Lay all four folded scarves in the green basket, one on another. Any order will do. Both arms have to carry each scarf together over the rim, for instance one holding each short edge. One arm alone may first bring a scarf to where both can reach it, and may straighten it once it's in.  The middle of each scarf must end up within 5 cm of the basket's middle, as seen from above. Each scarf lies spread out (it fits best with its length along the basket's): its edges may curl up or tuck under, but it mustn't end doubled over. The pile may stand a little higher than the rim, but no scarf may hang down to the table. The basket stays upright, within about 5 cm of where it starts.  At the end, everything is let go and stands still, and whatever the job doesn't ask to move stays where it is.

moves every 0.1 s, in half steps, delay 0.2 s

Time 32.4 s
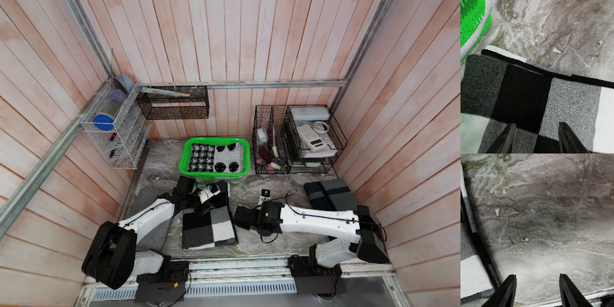C550 R532688320509588546597502478043 L480700343562575523537498407041

R537490484507520493500 L522486479504526490500
R533490482507516493500 L522488479503526492500
R533492485507514493500 L520486481502524490500
R533492488506514492500 L522484482502522490500
R533494488506512492500 L521482485503520489500
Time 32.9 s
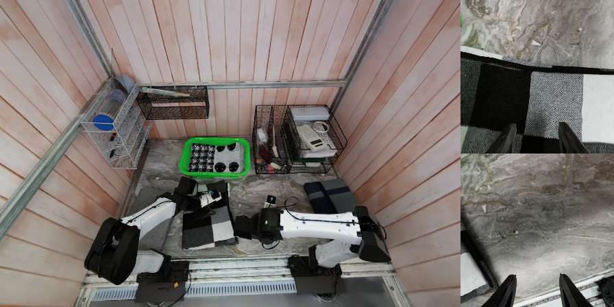C550 R535688315513588546595502469043 L480703339564576515526497404041

R531492486503512492500 L523480486503520489500
R531494486503510492500 L524480488503520489500
R528494492503508492500 L521480490503516489500
R527492496503506492500 L520476495503514489500
R525492500504504490500 L518476496503510489500
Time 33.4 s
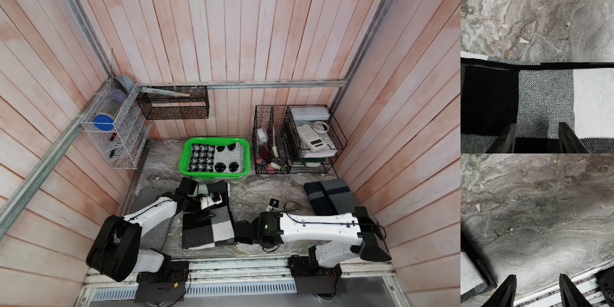C550 R536688313515588545593502464043 L481704336564576510519496402041

R524492502504502490500 L518476499503510489500
R524492502504502490500 L518476499503508489500
R524492502504502490500 L516480499503508492500
R521492502503502492500 L511486497502504493500
R515492505504500493500 L506492497
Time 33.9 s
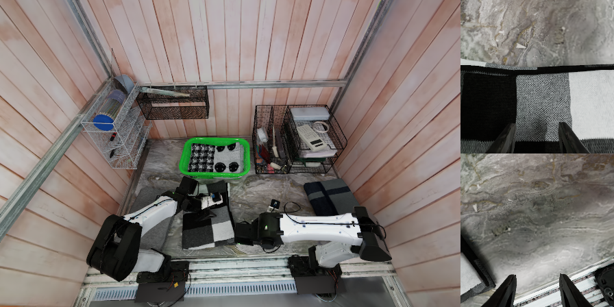C550 R537688312517588544593501463043 L483702336567574508516497401041

R508494506 L501496499
R503494506
R501496504
R499498504
hold
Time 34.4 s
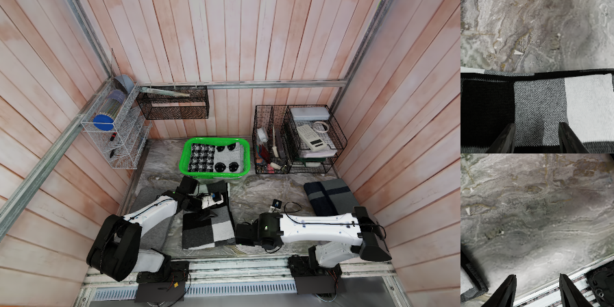C550 R540688312520587546593498462043 L484701336569572507514496401041

hold
hold
hold
hold
L494532506
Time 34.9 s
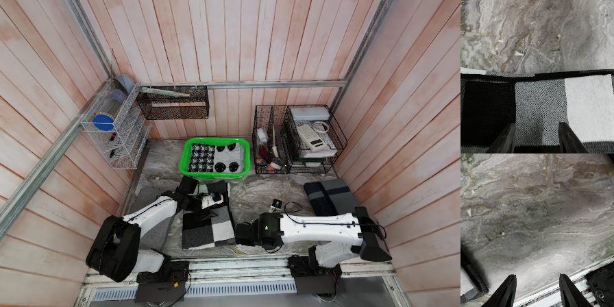C550 R540687313520586546593498463043 L484700336569572508514497401041

L491562511
L490570510
L482576501494498508500
L476570498496496513500
L479552501497498511500
L480540502498498510500
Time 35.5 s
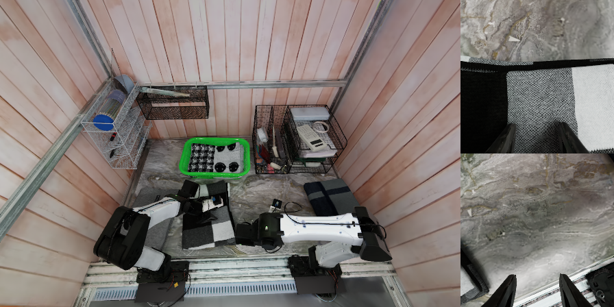C550 R539687313520586546593499463043 L483711335568573506514494401041

L507532487497496511500
L532534472498496513500
L546536464497494514500
L546536447494492514500
L538534438491488514500
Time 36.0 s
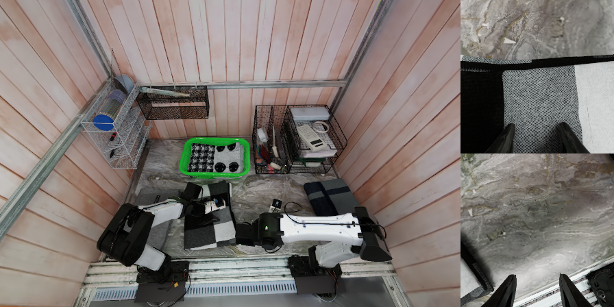C550 R539687313520586546593499462043 L489712333569573506511497401041

L516534451490488515500
L502534442490488515500
L491532433490486515500
L498512446496490507500
L506490475497494500500
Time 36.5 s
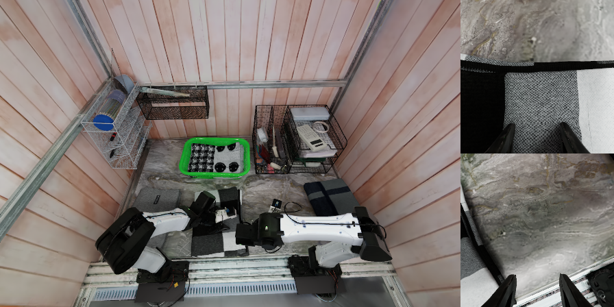C550 R539687313520586546593499463043 L498712323568573507512499401041

L498464530499492499500
L490440562500492500500
L484438587501494501500
L480452592
L479486559497504506500
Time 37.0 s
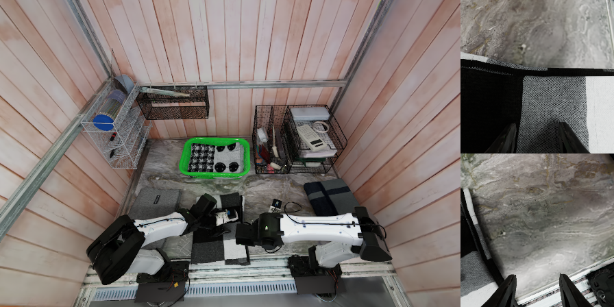C550 R539687313520586546593499463043 L499704327569571510516498401041

L475506549493506507500
L478504555494506506500
L482494556497506503500
L483494566
L483502561497506503500
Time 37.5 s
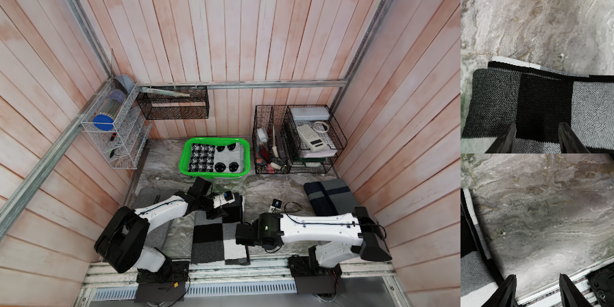C550 R539687313520586546593499463043 L495701341569572510517498401041

L481508563496504501500
L487510541496504501500
L487508532496506501500
L491506528496506501500
L489506535
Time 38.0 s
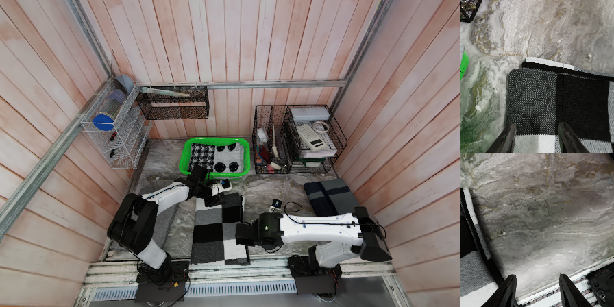C550 R539687313520586546593499463043 L493700351569572509515498401041

L488508531
L490510524
L490510521
L491508520
L490508521
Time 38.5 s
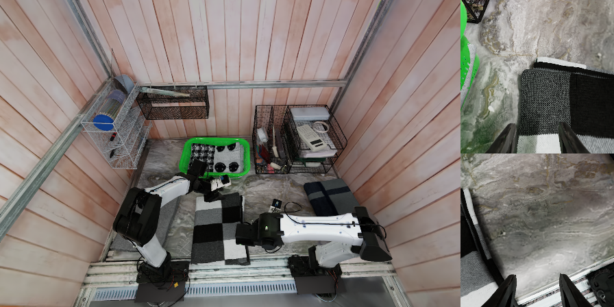C550 R539687313520586546593499463043 L492700357569572508514498401041

L490508521
L491510517
L493510510
L494510506
L496508504
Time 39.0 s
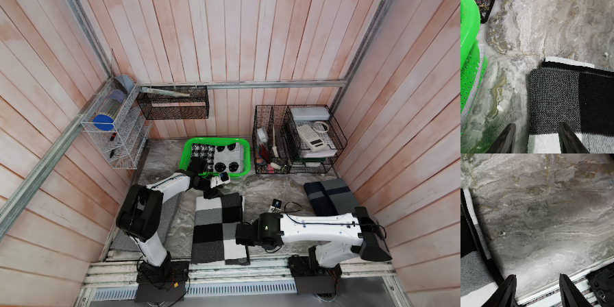C550 R539687313520586546593499463043 L491700360569572508514498401041

L494508506
L494510506
L496508504
L497506500
hold
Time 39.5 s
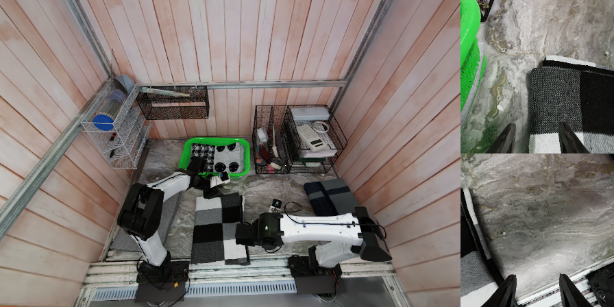C550 R539687313520586546593499463043 L490701361568573507514497401041

hold
hold
hold
L510524499500508500500
L518544496500516500500
L524554493500520500500
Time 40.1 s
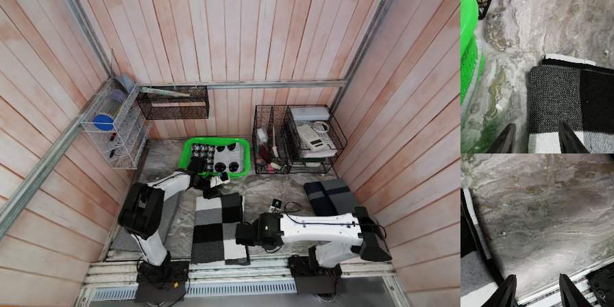C550 R539687313520586546593499463043 L491701360569573506513496401041

L524540493504518499500
L518526496509512497500
L516518499510510496500
L511524497506506497500
L507530490
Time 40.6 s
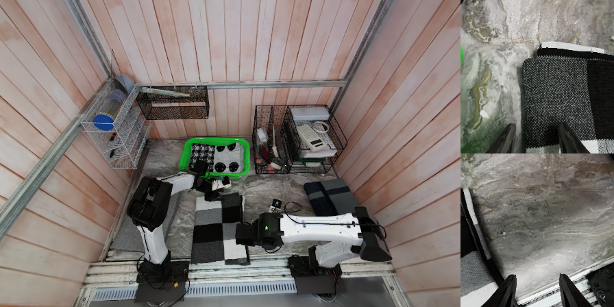C550 R539687313520586546593499463043 L492710361569573501506496400041

L502530484497502503500
L498530480497502506500
L495530480496502510500
L492534477494500511500
L492536477493500513500
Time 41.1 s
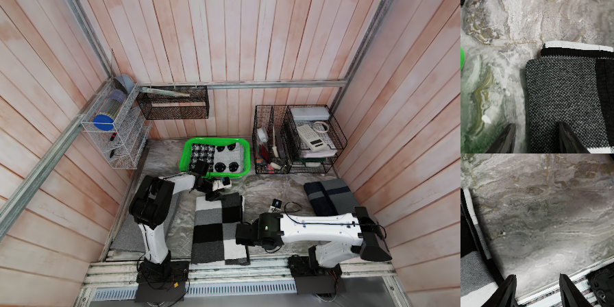C550 R539687313520586546593499463043 L492712361569572501505497400041

L492536477493500513460
L492536477493500513460
L490536481496500513481
L489534483496498513491
L489532483496498513491
L489530483494498511491
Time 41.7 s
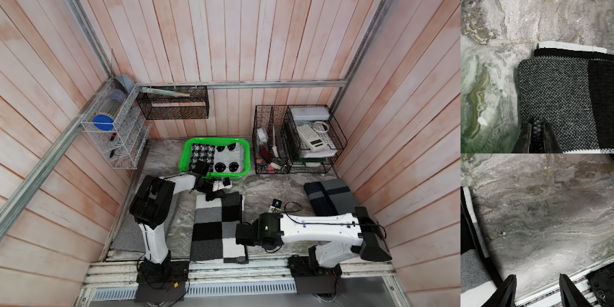C550 R539687313520586546593499463043 L493712361569572500505496400009

L490526484493498510491
L489522483491498508491
L489522483491498508491
L489522483491498508491
L489520483491500508491
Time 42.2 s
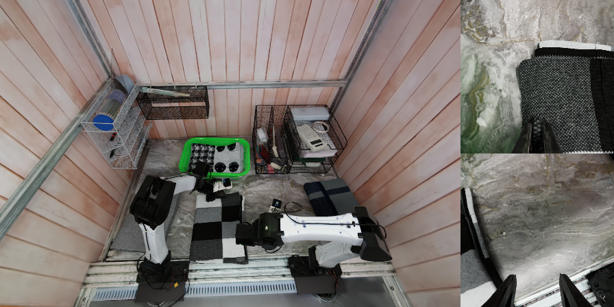C550 R539687313520586546593499463043 L493713361568573502505498400009

L489520483491500508491
L490520484491500508491
L489522483491500508491
R501498499 L495492486494498506491
L499460487494496503491
L499458487494496503491
L502438487497486500491
L507420493502474493491
R504500499 L504420493506460489491
R504502499 L504430496507450487491
R504508499 L501444504509444486491
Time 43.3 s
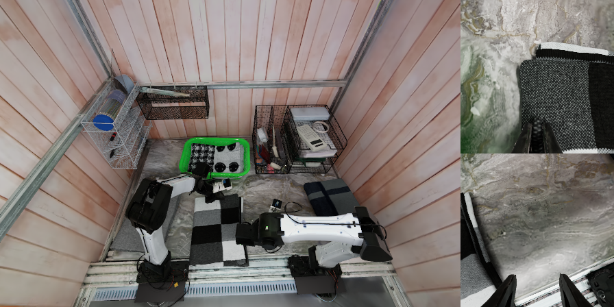C550 R539687313519587546593499463043 L491710356564577505514495401009

R504512499 L503450514509440486491
R504520499 L504448521512438486491
R501524499 L505442526516436485491
R497530500 L504440527517436483491
R494534500501500507500 L501438530519434482491
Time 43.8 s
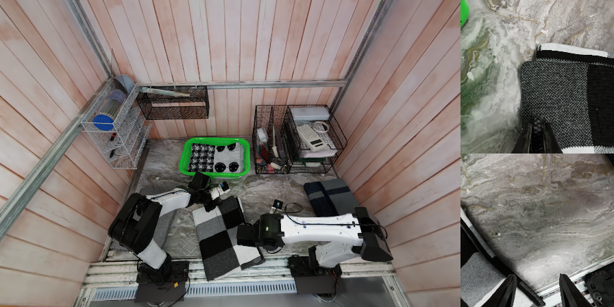C550 R542690312522586546593497463043 L488710350556580523545495411009

R492538500501500507500 L499438531519434482491
R490536501501500507500 L499440531519436482491
R487526501500500508500 L502440534519448482491
R487524501500500508500 L501440533519452482491
R487522501501500507500 L502440531519456482491
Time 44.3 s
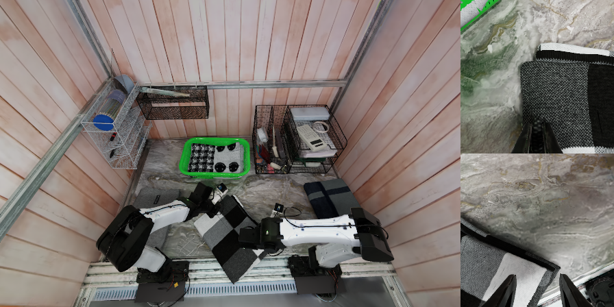C550 R543696312522586546593497463043 L486710348543580542571499429009

R489524500 L502442528519458482491
R489518500 L505442528517464481491
R490518501 L504444527517462481491
R490520501 L502446523519460482491
R492522500 L501446518517456483491
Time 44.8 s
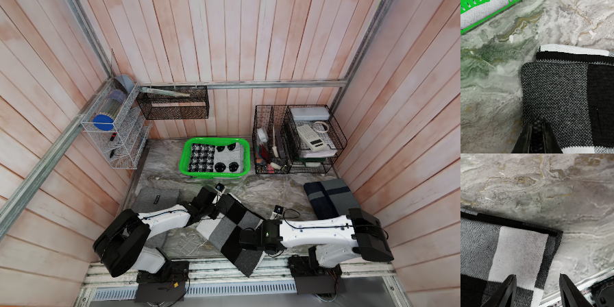C550 R543699312520586546593498463043 L484709348533580551583502444009

R490518501 L502448520516464482491
R490514501 L504450524516474482491
R490510501 L505450526514482483491
R493508501 L508450526514488483491
R493508501 L509450524514490483491
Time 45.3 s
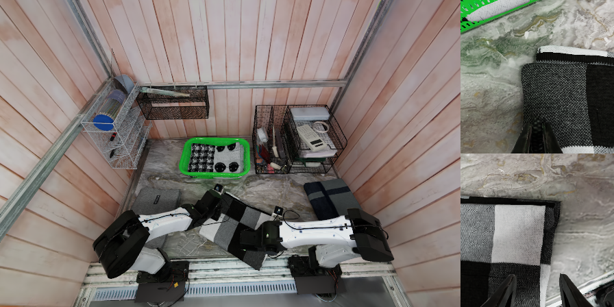C550 R543701312519587546593499463043 L483709347524578557590503457009

R493508501 L512450524514492483491
R494506500 L514454523513494485491
R497504500 L512464519510496487491
L512474516507498490491
L513480513507498493491
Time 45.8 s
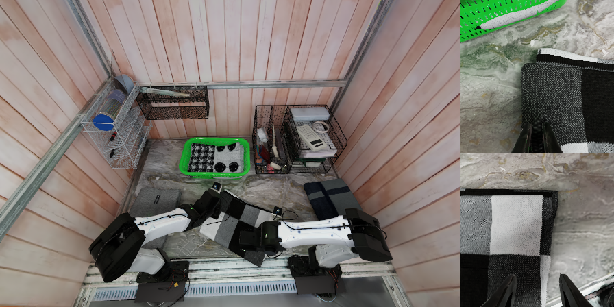C550 R542702312519587546593500463043 L483705348526575560592501460009

L511484512506500494491
L508488509
L506492506
hold
hold
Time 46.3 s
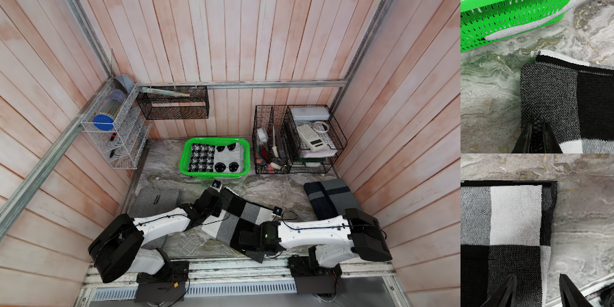C550 R542702312519587546593500463043 L485703350527573563592499461009

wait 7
L499504499
hold
hold
hold
R500526500500504500500
R499548499500508500500
R497560497500510500500
R490540498500508506500
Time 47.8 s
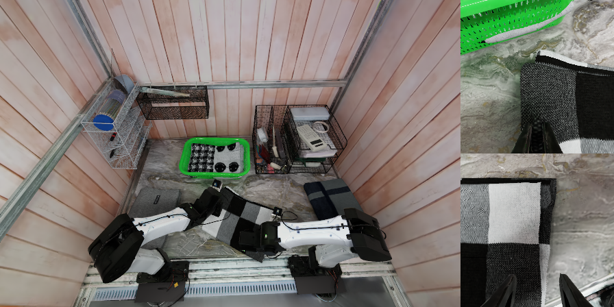C550 R543705312522586546592497462043 L485702350528572563592499461009

R483530497501506510500
R485526495500504511500
R489530494498502507500
R492526494
R490520490494502506500 L501498496
